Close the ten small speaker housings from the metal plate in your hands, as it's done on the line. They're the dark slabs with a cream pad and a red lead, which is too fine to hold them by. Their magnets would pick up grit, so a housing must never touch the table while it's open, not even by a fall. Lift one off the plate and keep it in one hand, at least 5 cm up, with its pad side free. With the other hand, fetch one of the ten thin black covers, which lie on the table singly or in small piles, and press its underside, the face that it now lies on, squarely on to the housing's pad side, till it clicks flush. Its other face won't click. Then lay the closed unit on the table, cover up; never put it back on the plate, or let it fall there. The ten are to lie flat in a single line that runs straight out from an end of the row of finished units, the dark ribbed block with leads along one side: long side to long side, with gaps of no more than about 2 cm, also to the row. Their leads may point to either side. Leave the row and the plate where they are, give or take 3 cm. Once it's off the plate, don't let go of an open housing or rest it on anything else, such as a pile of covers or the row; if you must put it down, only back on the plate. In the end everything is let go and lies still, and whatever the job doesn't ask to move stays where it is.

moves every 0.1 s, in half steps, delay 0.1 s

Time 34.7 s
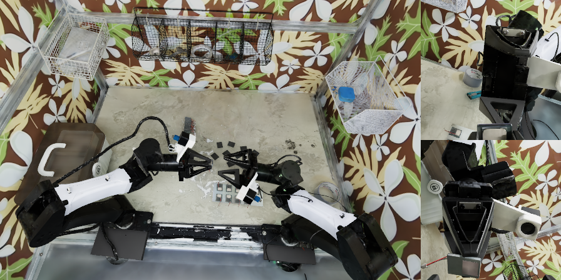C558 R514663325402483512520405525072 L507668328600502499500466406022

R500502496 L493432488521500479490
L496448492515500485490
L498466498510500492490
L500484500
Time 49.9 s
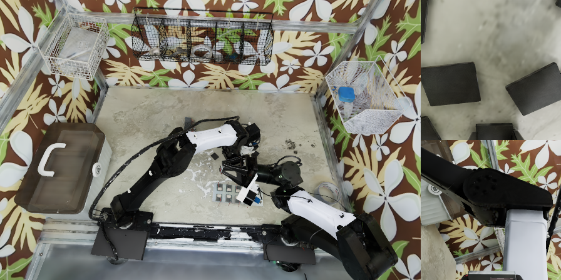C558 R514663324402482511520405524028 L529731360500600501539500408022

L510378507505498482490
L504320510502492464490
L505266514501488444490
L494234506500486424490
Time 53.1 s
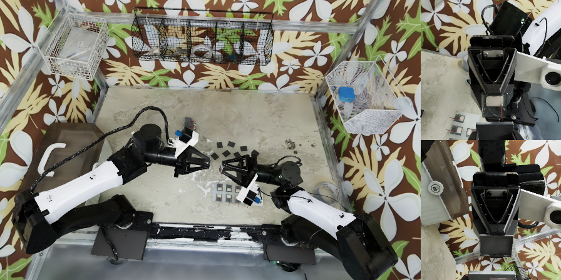C558 R514663324402482511520405524028 L505661326598518492497476403022

L500504500
hold
L500504500
hold
hold
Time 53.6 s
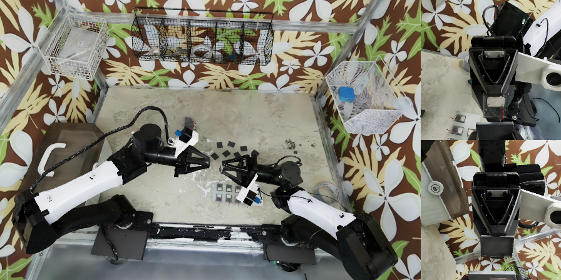C558 R514663324402482511520405524028 L505661326598518493497476403022

L506504498
L512504495
L516504493
L520504497
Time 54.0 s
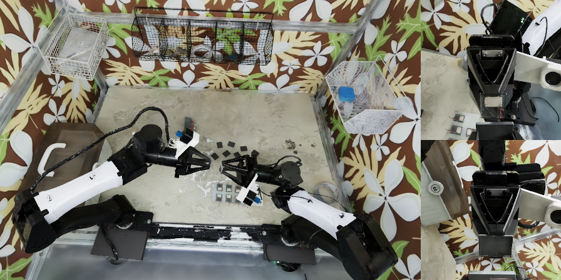C558 R514663324402482511520405524028 L506662325598519492497476403022

L520502501
L520500505
L518496505
L516494505
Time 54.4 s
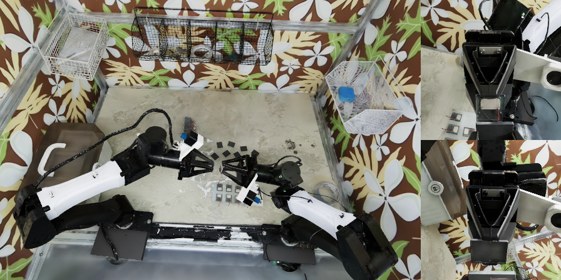C558 R514663324402482511520405524028 L508663324598520491497475403022

L516492505
L514492505
L512494505
L512494503
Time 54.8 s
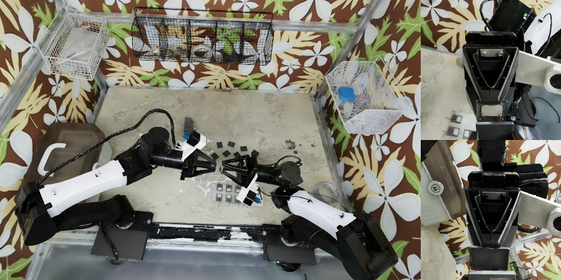C558 R514663324402482511520405524028 L510663324598520492497475403022

L510494503
L508494504
L506494504
L504492504
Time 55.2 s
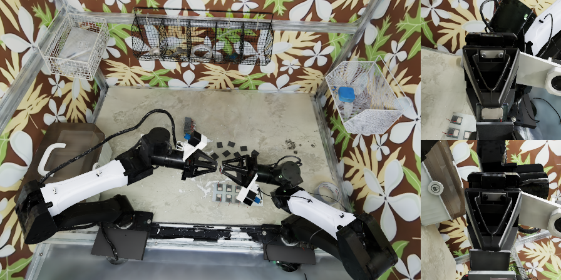C558 R514663324402482511520405524028 L511663324598520492497475403022

L504492504
L504494502
L504496502
hold
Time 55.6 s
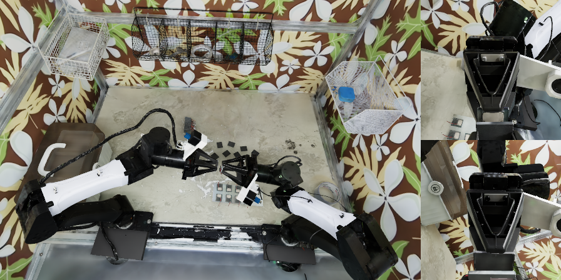C558 R514663324402482511520405524028 L511663325598519492497476403022

hold
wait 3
L502502500
L504502500
L506502500
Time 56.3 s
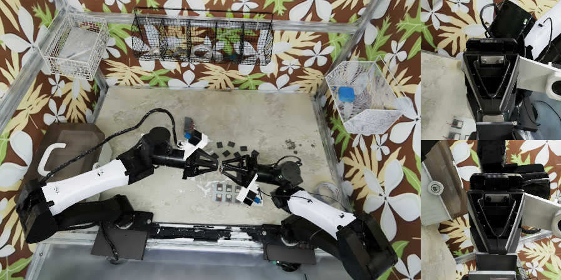C558 R514663324402482511520405524028 L511662325598519492497476403022

L506502500
L508502500
L508502500
L508502502
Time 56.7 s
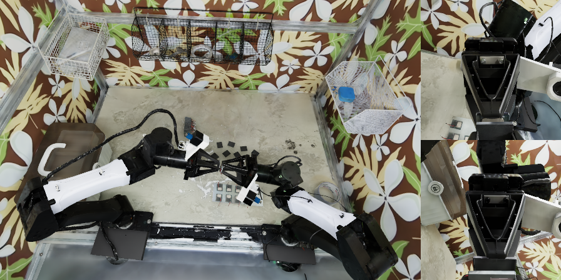C558 R514663324402482511520405524028 L513663324598519492497476403022

L512502501
L518502499
L524502497
L528502497
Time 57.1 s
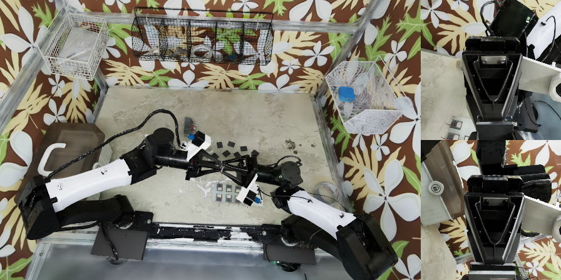C558 R514663324402482512520405524028 L514664325598519492497476403022

L528502497
L530504495
R494502498 L526498493
R494502496496496498490 L524500491
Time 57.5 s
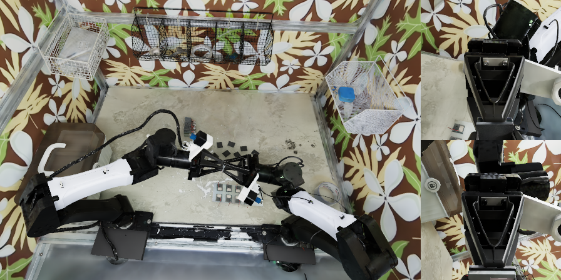C558 R515662325403481513521405522028 L515663325598518494498477403022

R492502494496494498490 L509500490
R490504493496492496490 L498500490
R490504493496492496490 L498500490
R490504493496492496490 L500508492
R490504493496494496490 L502510492496504502490
R490504495496494496490 L502508492
R490504495496494496490 L502510492
R490506495496492496490 L502508492
R490504493496492496490 L502508494
R490504493496494496490 L502508492
R490502495496494498490 L502508492
R490504495496494496490 L502508492
R490506495496492496490 L502508492
R490504493496492496490 L502508494
R490504493496494496490 L502508494
R490504495496494498490 L508510492
R490504495496494496490 L514510491
R490504493496492496490 L522512491
R490504493496492496490 L530514491
R490504493496492496490 L533510488
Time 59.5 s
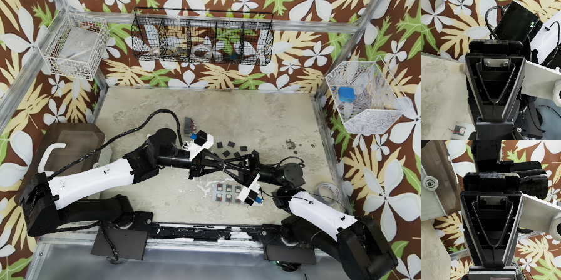C558 R516662325403481514522405521028 L516663325598518495499477403022

R490504493496492496490 L537508486
R488504491496492496490 L535508484498506500490
R485506489494490496490 L531510482496508500490
R483508487494490496490 L507508482496508500490
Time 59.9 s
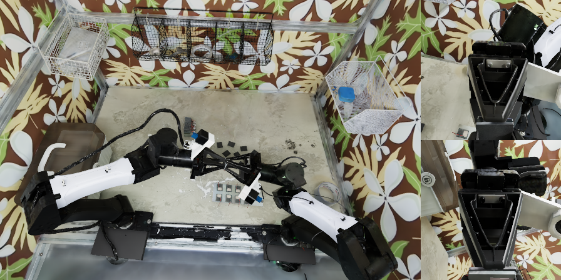C558 R517661326403480516523405520028 L517662326598518497501478402022

R481508487494488496490 L487504483496510500490
R481508485494488496490 L487506483496508500490
R483508485496488496490 L493514484494510502490
R485506487496490496490 L495512484496508502490
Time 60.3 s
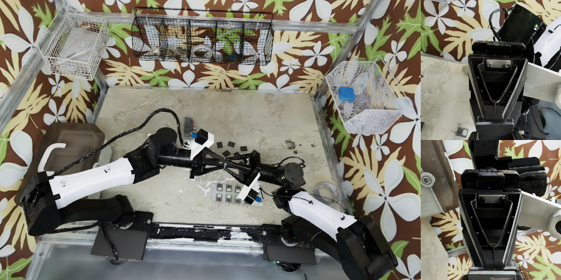C558 R516661326403480516523405520028 L516662326598518496500478402022

R487506487496490494490 L497512486496508502490
R487508487496490494490 L497512486496508502490
R487508489496490494490 L499512486496508502490
R488510491494490494490 L499512486496506502490
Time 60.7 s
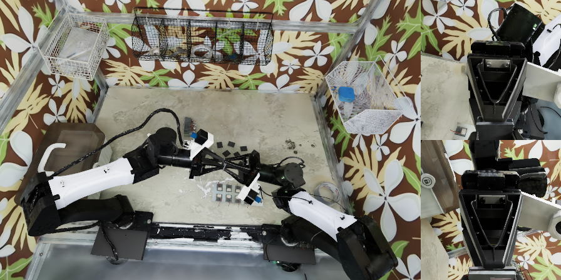C558 R516661326403480516523405521028 L516662326598518496500477403022

R488508491496490494490 L499512486496506502490
R487508489496490494490 L499512486496506502490
R487508489496490494490 L499512488496506500490
R487508489496490494490 L499512488496506500490
R488508491496490494490 L499512486496506502490
R487508489496490494490 L499512486496506500490
R487508489496490496490 L499512488496506500490
R487506489496490496490 L493512488496506502490
R487508489496490494490 L487510489496506502490
R489506489496490496490 L489510489496506500490
R490506491496490496490 L489510489498506500490
R492506492496492496490 L494510490498506500516
